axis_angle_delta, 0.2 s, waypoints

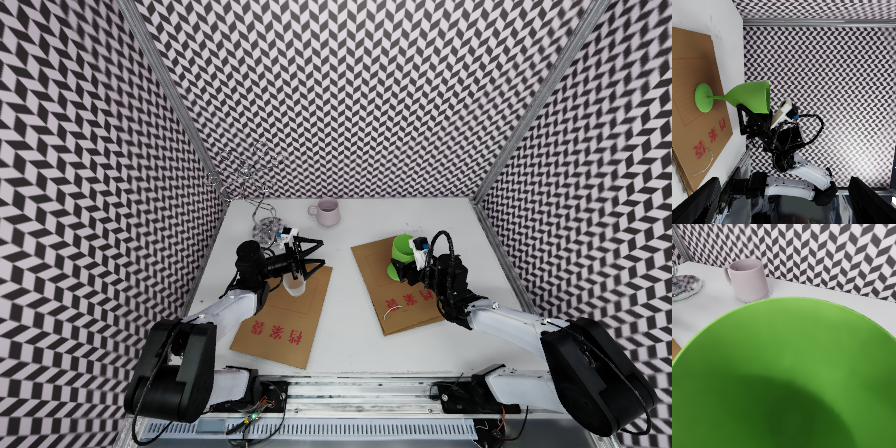R 364 -148 122, 82 44 -37, 47 -88 0, 79. L 313 118 222, 31 -95 -1, 2 0 100, 93. Camera -42 66 798, 63 1 -78, 0 -100 -1

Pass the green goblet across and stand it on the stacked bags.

right position: -1.2 -0.6 0.5; gripper: 9.4
left position: 0.0 0.0 0.0; gripper: 9.4
